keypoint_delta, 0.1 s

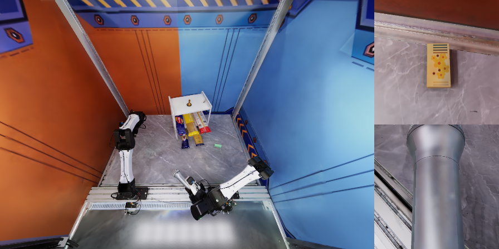R 5 772 148, -61 58 53, 70 8 71, 33. L -509 794 569, -68 72 -15, -19 2 98, 87. Camera 890, 0 76 65, 100 1 0

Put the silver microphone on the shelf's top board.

R517437537537500543493493493 L500500500500500500500500500
